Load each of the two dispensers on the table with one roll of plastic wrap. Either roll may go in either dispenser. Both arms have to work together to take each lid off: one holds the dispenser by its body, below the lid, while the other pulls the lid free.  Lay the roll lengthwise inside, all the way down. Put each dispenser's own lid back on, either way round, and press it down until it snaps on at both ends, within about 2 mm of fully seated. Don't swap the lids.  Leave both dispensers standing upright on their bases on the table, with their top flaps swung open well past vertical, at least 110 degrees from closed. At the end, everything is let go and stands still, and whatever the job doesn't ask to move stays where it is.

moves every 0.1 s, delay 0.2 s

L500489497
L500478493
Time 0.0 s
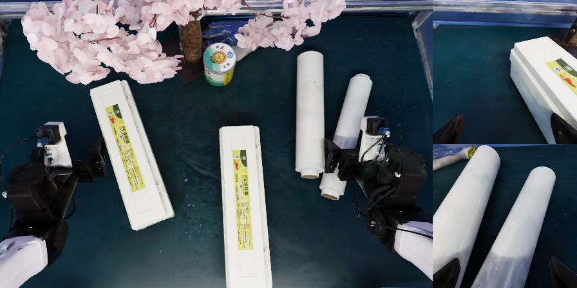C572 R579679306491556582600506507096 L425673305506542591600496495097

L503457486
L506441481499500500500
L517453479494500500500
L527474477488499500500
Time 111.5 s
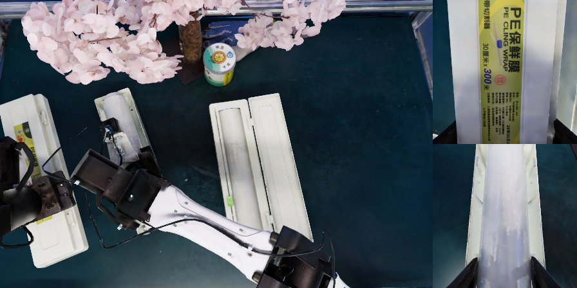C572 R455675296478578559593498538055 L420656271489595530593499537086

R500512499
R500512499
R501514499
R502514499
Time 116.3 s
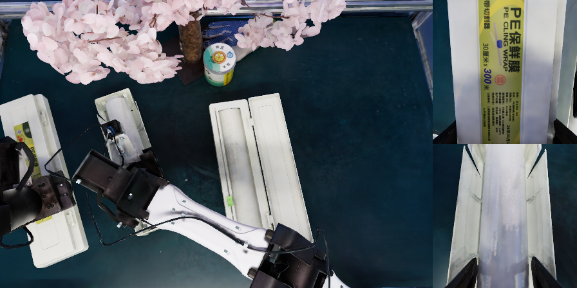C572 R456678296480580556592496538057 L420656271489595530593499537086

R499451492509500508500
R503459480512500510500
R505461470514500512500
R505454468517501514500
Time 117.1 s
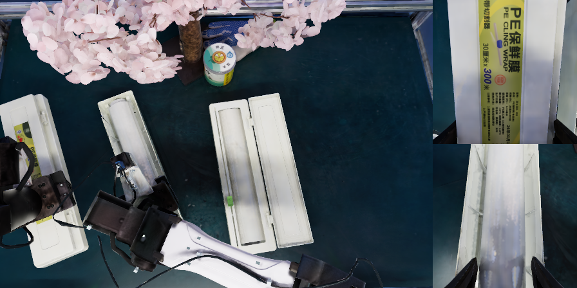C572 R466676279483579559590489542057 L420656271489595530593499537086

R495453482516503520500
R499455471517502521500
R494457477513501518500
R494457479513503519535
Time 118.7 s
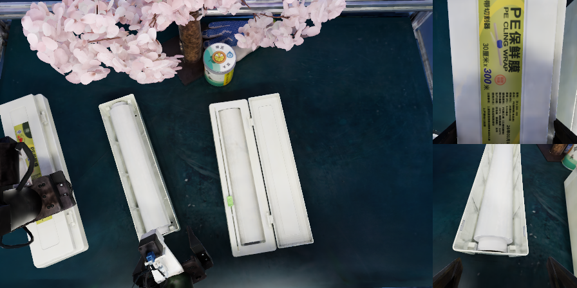C572 R477674252474557578591486540091 L420656271489595530593499537086

R490463495504502517500
R491462498504502517500
R490461501505503517500
R489459503505503517500
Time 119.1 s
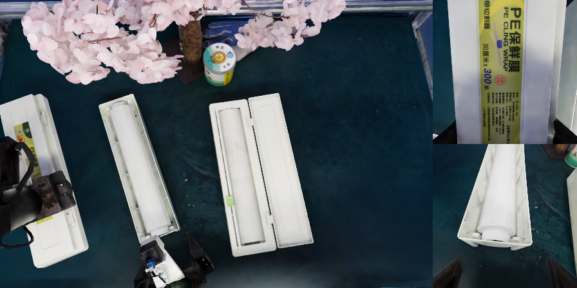C572 R477676249473558577590486541091 L420656271489595530593499537086

R488458503505503518500
R488458504505503517500
R488458504505503517500
R488462503504503516500
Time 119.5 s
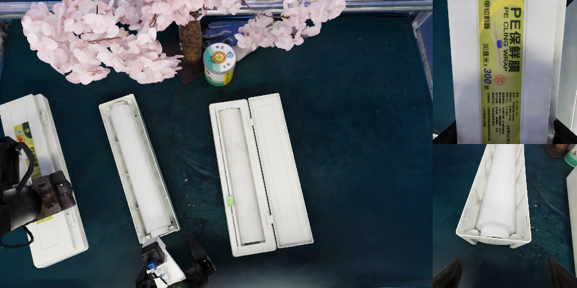C572 R478676249474558577590486541091 L420656271489595530593499537086

R489471502503502513500
R491483501501501509500
R493491501500500505500
R495495500
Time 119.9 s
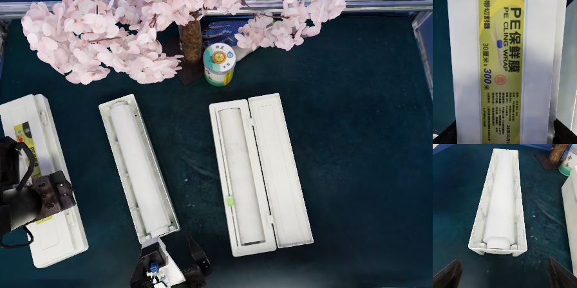C572 R476667249469552580592495539091 L420656271489595530593499537086

R497496500
R498498500
hold
hold
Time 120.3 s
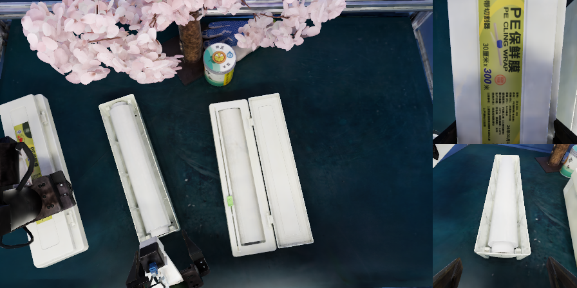C572 R475666249468550580592498538091 L420656271489595530593499537086

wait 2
R500501496500501499500
R500501493
R501502490
R503505490500502498500
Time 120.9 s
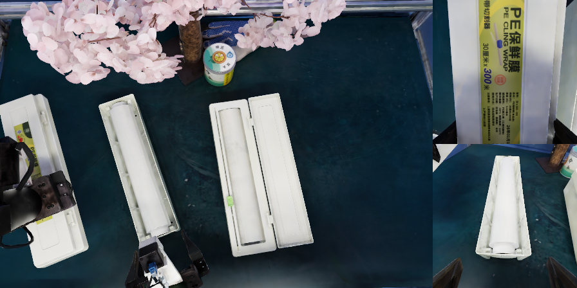C572 R474665249467550580592499538091 L420656271489595530593499537086

R505506491501503497500
R504506492501504497500
R504508494501503497500
R505511497501503496500
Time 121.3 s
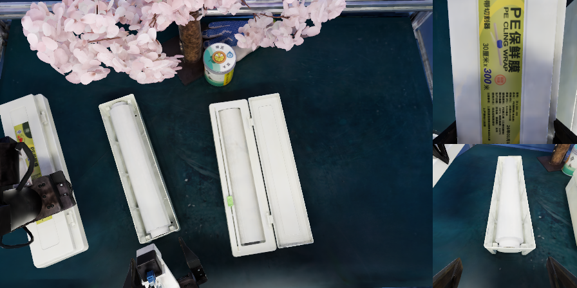C572 R473663246466550580593502538091 L420656271489595530593499537086

R506514500501502494500
R506513501502502494500
R505513501502501494500
R504513501502501495500
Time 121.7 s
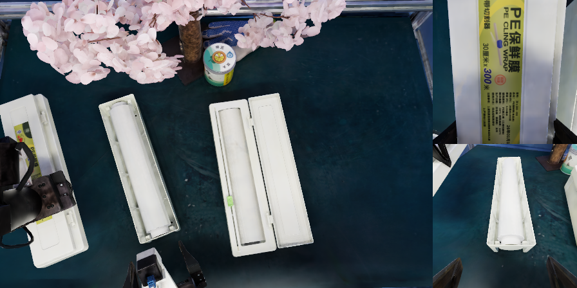C572 R474662245467550580593503536091 L420656271489595530593499537086

R503512500501501495500
R503509500501500496500
R502504499
hold
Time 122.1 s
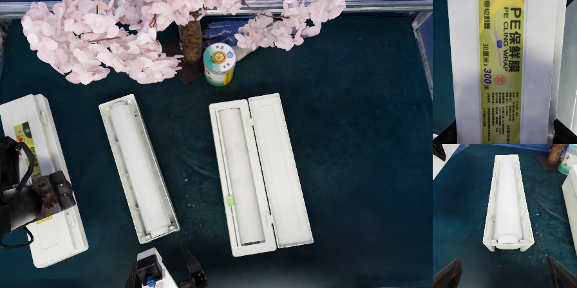C572 R474665245470550581593499536091 L420656271489595530593499537086

hold
hold
hold
L510501502501501499490
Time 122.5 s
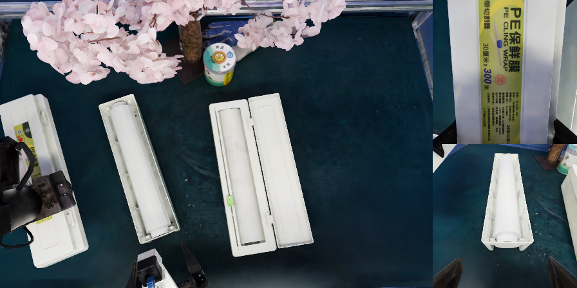C572 R475665245470550581593498536091 L420656271489595530593499537086

L521501504
L534502507503500498490
L539503509503498497490
L538505511504496497490
L537505512504495497490
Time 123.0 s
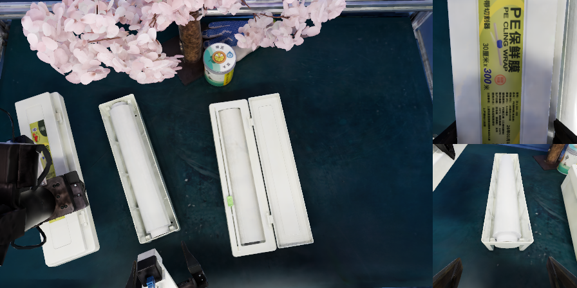C572 R475665245470550581593498536091 L428656272492595532595497532086

L538504513505494497490
L537502514505494497490
L538501515506494497490
L536499516507494497490
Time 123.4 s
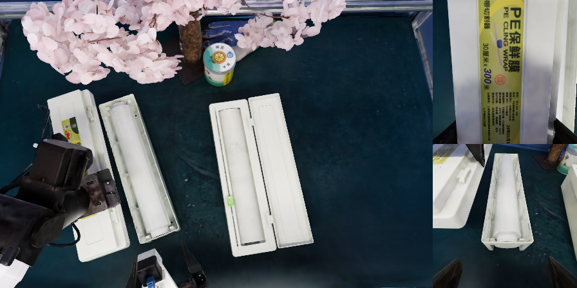C572 R475665245470550581593498536091 L442659274496594533595493530086

L532497516507494497490
L525497515506494498490
L518501514505495498490
L513504512504495499490
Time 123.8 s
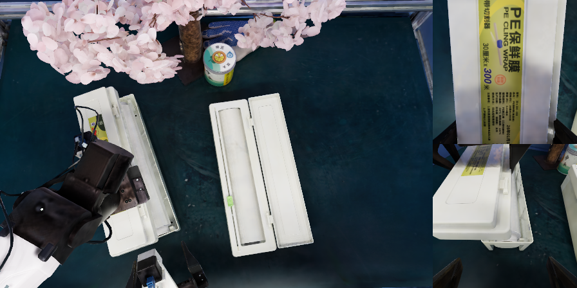C572 R475666245470550581593498536091 L454660276499593536595489531086

L510506510504496500490
L508507508503497501490
L506506507503497501490
L502509505502497501490
